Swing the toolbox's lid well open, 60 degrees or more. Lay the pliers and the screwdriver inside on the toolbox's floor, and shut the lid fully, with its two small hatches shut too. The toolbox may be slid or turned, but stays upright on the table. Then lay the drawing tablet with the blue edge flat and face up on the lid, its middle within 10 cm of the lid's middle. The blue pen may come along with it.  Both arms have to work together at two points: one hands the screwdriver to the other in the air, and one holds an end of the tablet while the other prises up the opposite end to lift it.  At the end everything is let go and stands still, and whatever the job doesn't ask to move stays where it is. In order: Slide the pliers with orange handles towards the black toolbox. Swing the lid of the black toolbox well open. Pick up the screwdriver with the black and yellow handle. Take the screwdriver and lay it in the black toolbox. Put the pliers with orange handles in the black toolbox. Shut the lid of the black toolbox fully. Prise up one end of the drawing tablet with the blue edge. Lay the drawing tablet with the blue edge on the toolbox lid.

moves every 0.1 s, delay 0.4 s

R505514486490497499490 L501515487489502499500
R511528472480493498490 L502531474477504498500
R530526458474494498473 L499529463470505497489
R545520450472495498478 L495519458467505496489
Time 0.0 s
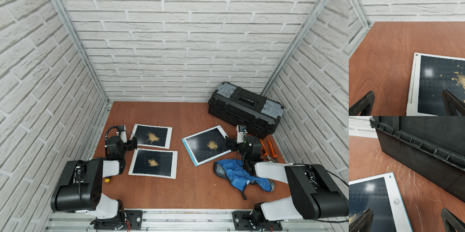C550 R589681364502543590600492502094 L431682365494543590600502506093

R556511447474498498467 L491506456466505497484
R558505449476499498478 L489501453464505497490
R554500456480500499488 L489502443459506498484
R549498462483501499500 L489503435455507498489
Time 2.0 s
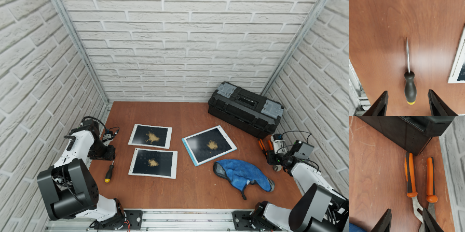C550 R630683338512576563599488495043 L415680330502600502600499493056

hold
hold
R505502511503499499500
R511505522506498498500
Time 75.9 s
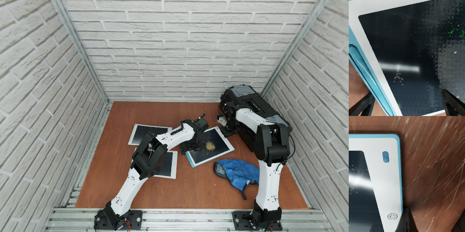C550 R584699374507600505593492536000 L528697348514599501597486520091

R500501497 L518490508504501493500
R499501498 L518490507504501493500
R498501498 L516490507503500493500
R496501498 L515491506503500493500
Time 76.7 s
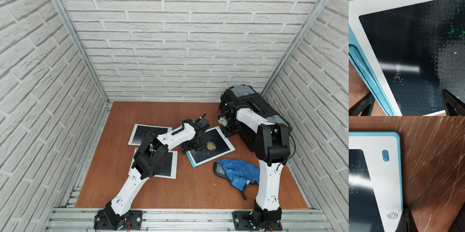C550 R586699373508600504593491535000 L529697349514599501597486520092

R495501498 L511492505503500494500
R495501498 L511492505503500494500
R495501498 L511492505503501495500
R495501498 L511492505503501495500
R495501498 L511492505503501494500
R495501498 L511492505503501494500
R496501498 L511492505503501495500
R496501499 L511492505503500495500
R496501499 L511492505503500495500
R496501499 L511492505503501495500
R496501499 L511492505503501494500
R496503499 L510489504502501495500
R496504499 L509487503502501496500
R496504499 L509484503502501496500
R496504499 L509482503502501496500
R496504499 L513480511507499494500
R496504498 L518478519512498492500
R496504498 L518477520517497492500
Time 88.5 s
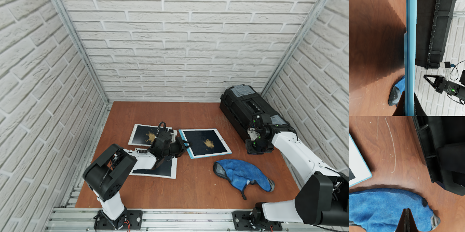C550 R606672330515597521598489484000 L522676348585534541529406517006

R505480493514506501500 L496437503513498482495
R498486502511500501500 L497437501512499483495
R494488508509497500500 L497438502511499484495
R494487509509496500500 L496439501511499485495
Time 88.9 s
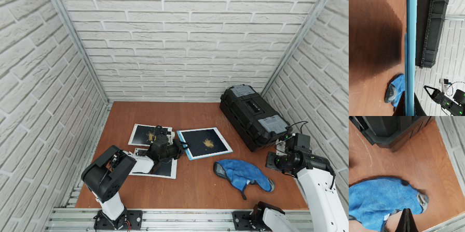C550 R616663314522590538590496456000 L520671347587524544519403515006

R495486509509496499500 L496440501510498486495
R495486509509497499500 L497439502510498487495
R497487509508497499500 L498443504508498490495
R498489509507497498500 L500447507506497493495
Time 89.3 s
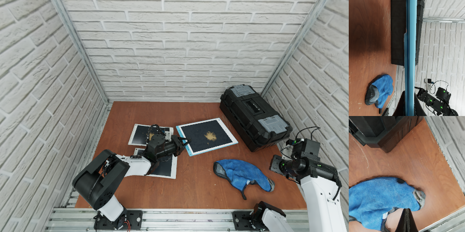C550 R616663312522590538588498453000 L520658347588510546507401509006

R499492508505498499500 L510442512507497494495
R500494506503499499500 L520438516508496494495
R501496503 L532450520507496495495
R501496502 L539464521505497496495
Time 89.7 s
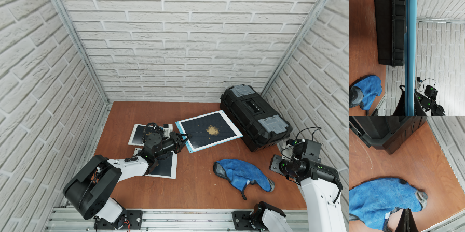C550 R615661313521588543589501454000 L519647346588501547499400505006

R501497501 L547485526501497498495
R501498501 L550500531499497501495
L553501532499496501495
L553496531500496500495
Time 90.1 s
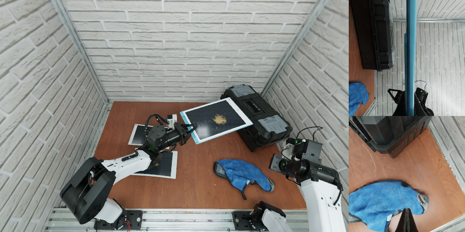C550 R615660314521587545590501455000 L526632350588493547494400498006

L553492531502496500495
L552492531502496500495
L552497532501494501495
L551502532500493503495
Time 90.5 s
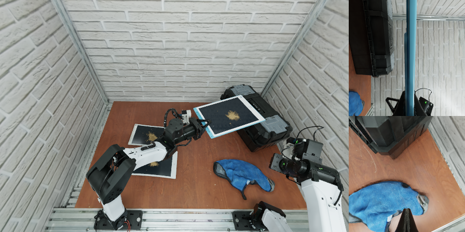C550 R615660315521586546590501456000 L546635358588497547496400501006

L551508532499491505495
L550511531499490506495
L548515530498489507495
L546518530498489508495
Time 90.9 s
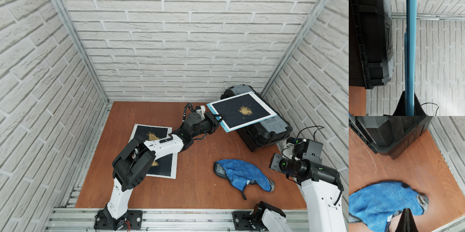C550 R615659315521586546590501456000 L564636367588497548496400502006

L542518526499490506495
L537517523501491504495
L526516517502493502495
L517514513503495500495
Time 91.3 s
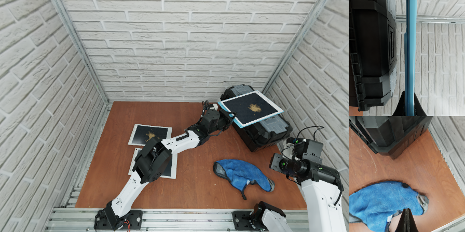C550 R615659315521586546590501456000 L582641375585503553501400504006

L507512509503496500495
L503506508503497499495
L501507507503497499495
L501512507502497500495
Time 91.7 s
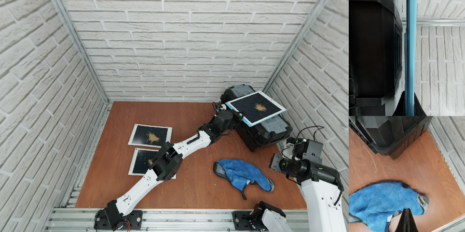C550 R615659315521586546590501456000 L593648380582505557503400505006

L500510506502497500495
L500508505
L499507505
L499507505
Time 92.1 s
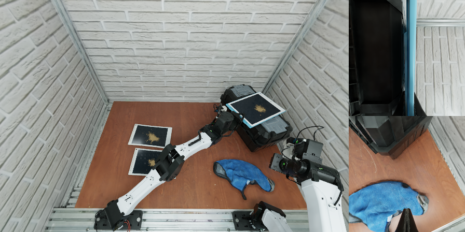C550 R615659315521586546590501456000 L594650381582503558502400503006

L499507505
L499507505
L499506505
L499505504
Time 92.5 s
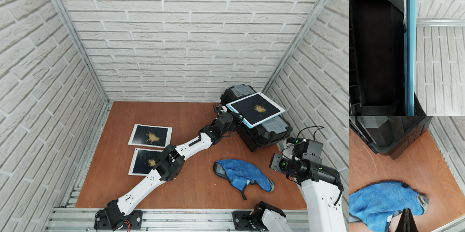C550 R615659315521586546590501456000 L594651381582502558501400502006

L499504502
L499504501
L499504501
L500504500
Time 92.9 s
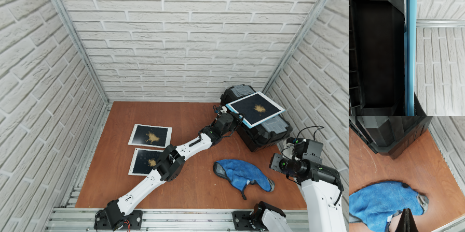C550 R615659315521586546590501456000 L595652381581501559500400502006

L499504500
L500504500
L500504501
L499504501
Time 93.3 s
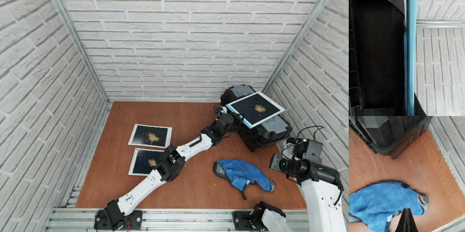C550 R615659315521586546590501456000 L595652381581501559501400501006

L500504500
L500504500
L499504501
L500504500499500502540
L500503500499500502540
L500502500499501501540
L501499499499502499536
L501497498499502498530
L501496499499501497513
L501497499
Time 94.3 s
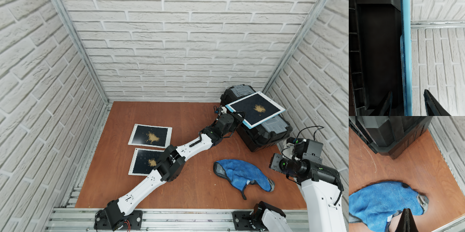C550 R615659315521586546590501456000 L594653382580504560504400501047

L500497499
L501497499
L498492498
L496487496501501497500
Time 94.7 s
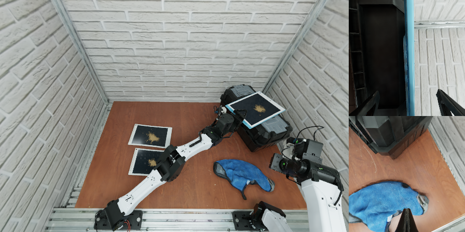C550 R615659315521586546590501456000 L594653382580504560504400501079

L493485494
L490472492502501497500
L488450491505501494500
L487438490507501492500
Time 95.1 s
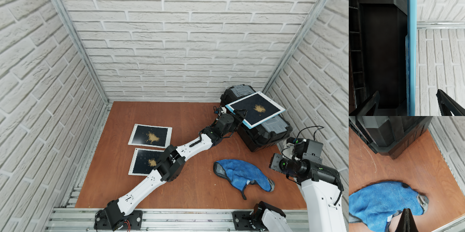C550 R615659315521586546590501456000 L594655382580504560503400503079

L484445489506500492500
L482457488505500494500
L480465486505500495500
L479466486505500494500
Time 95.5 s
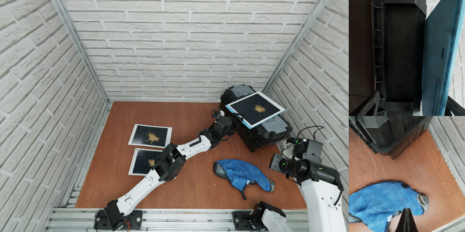C550 R615659315521586546590501456000 L592656379580507560506400505080

L473466482505500494500
L469465479505500494500
L468467479504500495500
L472469481504500496500
